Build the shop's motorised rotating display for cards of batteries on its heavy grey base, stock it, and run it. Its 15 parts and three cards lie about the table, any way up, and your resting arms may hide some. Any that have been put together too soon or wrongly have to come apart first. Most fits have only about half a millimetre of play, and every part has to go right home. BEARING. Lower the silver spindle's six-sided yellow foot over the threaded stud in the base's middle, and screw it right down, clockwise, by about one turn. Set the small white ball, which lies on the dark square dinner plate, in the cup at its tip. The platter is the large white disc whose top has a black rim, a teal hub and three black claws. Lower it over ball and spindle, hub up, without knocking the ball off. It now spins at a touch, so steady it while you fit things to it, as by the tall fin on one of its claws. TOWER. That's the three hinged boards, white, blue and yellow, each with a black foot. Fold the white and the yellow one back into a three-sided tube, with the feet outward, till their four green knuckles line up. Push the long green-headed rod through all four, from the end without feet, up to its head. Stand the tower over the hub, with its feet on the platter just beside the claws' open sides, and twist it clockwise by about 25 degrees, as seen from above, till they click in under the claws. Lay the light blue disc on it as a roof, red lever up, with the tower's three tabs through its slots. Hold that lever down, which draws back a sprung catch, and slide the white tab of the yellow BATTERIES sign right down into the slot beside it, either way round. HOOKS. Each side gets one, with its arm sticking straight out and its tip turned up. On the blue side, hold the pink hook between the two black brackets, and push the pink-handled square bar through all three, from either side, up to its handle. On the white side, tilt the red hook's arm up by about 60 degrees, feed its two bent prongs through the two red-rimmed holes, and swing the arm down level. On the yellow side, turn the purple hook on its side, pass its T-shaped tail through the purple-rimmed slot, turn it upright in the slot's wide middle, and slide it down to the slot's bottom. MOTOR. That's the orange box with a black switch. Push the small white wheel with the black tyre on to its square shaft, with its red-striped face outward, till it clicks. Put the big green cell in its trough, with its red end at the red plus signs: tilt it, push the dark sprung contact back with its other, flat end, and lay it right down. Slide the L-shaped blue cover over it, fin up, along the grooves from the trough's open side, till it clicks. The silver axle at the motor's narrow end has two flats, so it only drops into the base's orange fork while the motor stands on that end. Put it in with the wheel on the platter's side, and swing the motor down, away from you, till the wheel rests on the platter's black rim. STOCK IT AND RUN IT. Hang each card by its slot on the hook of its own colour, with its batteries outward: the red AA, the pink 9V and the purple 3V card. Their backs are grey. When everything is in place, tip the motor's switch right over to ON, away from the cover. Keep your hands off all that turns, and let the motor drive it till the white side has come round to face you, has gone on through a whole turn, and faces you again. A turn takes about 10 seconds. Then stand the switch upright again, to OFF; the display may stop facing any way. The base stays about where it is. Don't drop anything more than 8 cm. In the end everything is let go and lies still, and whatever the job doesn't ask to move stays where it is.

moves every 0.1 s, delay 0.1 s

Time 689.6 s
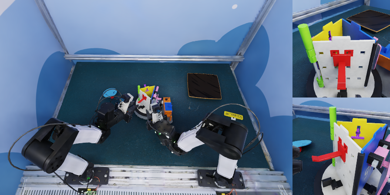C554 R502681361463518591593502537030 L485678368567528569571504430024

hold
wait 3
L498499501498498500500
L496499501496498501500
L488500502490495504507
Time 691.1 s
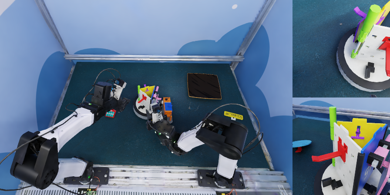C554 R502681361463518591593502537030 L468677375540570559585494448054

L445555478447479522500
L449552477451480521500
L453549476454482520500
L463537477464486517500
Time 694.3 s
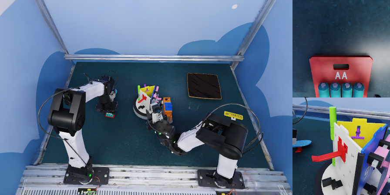C554 R502681361463518591593502537030 L444709370499600497598501481059

L501504501
L500504500
L500504500
L500503500
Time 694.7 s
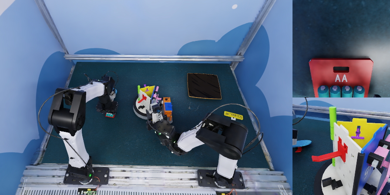C554 R502681361463518591593502537030 L444710370499600498598501481059

hold
hold
hold
L501501499499501499493
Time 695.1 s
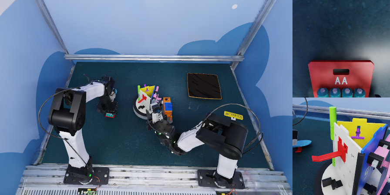C554 R502681361463518591593502537030 L444710370499600498598501481059

L501501499499501499493
L501501499499501499473
L501500500499501499477
L500500500499501500487
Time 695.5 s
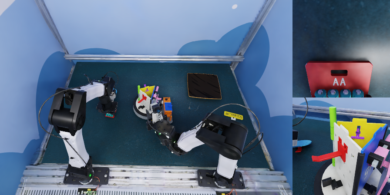C554 R502681361463518591593502537030 L444711370500600498598500481042

L500500500499500500489
L500500500499500500489
L500500500499500500489
hold
hold
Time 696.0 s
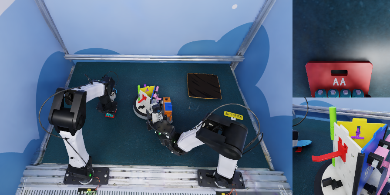C554 R502681361463518591593502537030 L444711370500600497598500480042

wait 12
L500496500
L500493500
L500485500
L500477500
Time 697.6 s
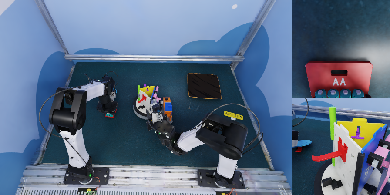C554 R502681361463518591593502537030 L444710370499600496598500480042

L500475501
L500475501
L500480501
L500482502504500499490
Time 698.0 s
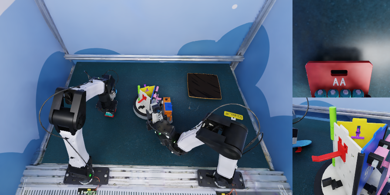C554 R502681361463518591593502537030 L444708369499600494598500480042

L501483503505500499490
L501483504505500499490
L501483504505500499490
L501484504505500499490
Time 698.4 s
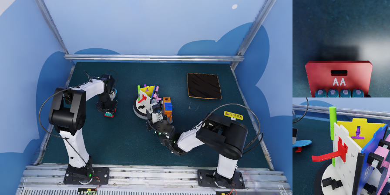C554 R502681361463518591593502537030 L444707369499600493598500480042

L501486504504500499490
L500492503
L500498501
hold
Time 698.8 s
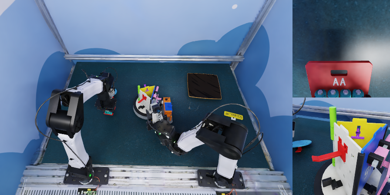C554 R502681361463518591593502537030 L444703370500600497598500480042

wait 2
R500500501500497500500 L504495500503502499490
R501500501500495500500 L509490500505504498490
R499500498500487499500 L518475499512508495490
R499500495501480500500 L525464497518511492490
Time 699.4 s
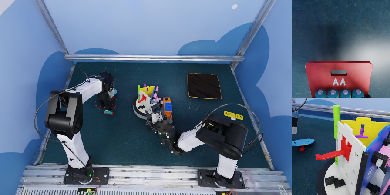C554 R501682361460519590591501541030 L444701370500600500598500480042

R496496493502473501500 L537458496525516488490
R491490490503469503500 L544457499529518485490
R488484489504472504500 L549465501533520483490
R487483488504477504500 L552472504535522482490
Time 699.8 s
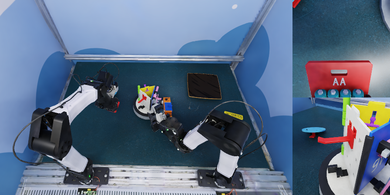C554 R503686361443523579581501559030 L454686367513596523594495465042

R489483489504484504500 L553482506536522482490
R493485492504490504500 L554484509538522482490
R496486495504494503500 L551491512538520482490
R499487498504497503500 L549493514537519482490
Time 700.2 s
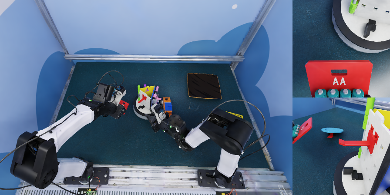C554 R500685358431522569571502570030 L467684362535583544583494445042

R500488500503499503500 L543494516534516483490
R501488501503500503500 L539491516531514485490
R502489502503500502500 L531486516526511487490
R502492502 L525486513521508490490
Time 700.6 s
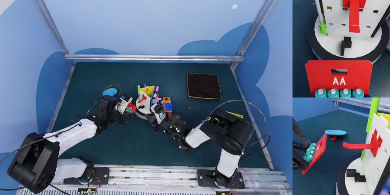C554 R499684358429520568570502572030 L476688362552566555574498433042

R501496501 L518484511516506492490
L514487507512504494490
L510491504508504496490
L508495501505503497490
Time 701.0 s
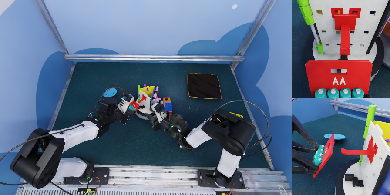C554 R500682358429518568570501572030 L480685365557556560572501430042

L507498500504503498490
L507499500504503498490
L506499500503502498490
L504497501503502499490
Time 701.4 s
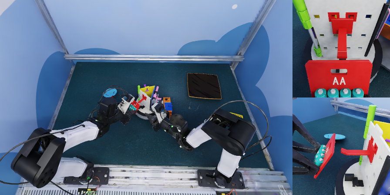C554 R500682358429518568570501572030 L481685365559554560571502429042

L503495502503501499490
L501497502
L500499501
hold
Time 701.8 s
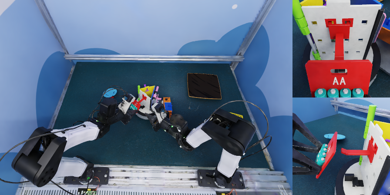C554 R500682358429518568570501572030 L482684365560552561570503428042

L499502499
L499502499
L499502499
L499502499
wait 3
L500502500
L499502501
L500504502
L501504503499500499490
L503503504
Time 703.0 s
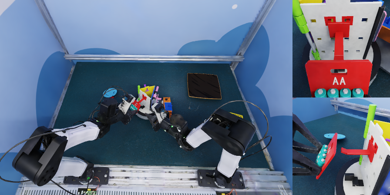C554 R500682358429518568570501572030 L482685365560553560570502428042

L504500505
L505497506
L505495507502500498490
L505494506502500498490
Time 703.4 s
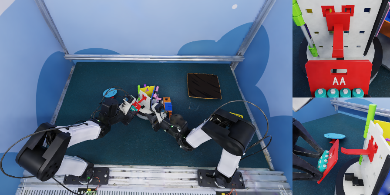C554 R500682358429518568570501572030 L482688365560554559570502428042

L505492506503500497490
L505490506503500497490
L504490506503500497490
L504491505503500498490
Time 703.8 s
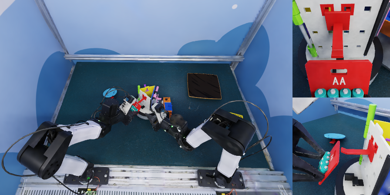C554 R500682358429518568570501572030 L482688365560554559569502428042

L504491505502500498490
L503492505
L503493505
L502495504
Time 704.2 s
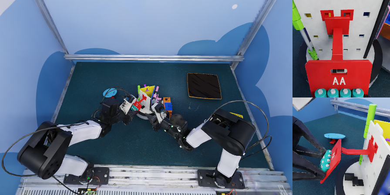C554 R500682358429518568570501572030 L483687366560553560569502428042

L501498502
hold
hold
hold
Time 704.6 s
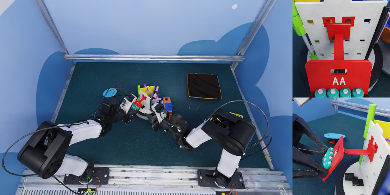C554 R500682358429518568570501572030 L483686367561552560569502428042

L500500500501500499490
L500500501
L501501501
L500502501
L501503501
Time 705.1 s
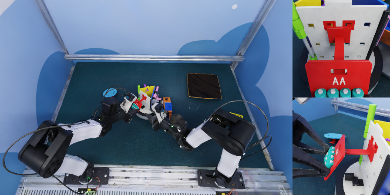C554 R500682358429518568570501572030 L484686367561551560569502428042

L501502501
hold
hold
hold
